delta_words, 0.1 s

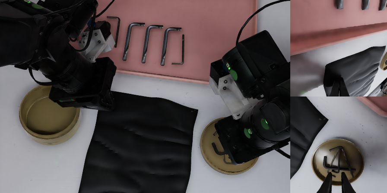R 162 659 243, -12 98 14, 90 5 42, 13. L -43 683 318, 50 86 -10, 85 -51 -15, 0. Camera 701, 2 90 44, 100 -3 0

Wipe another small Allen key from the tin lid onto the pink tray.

R left 3 down 19 away 10 tipaway 1 close 1 L left 2 down 4 tipleft 1
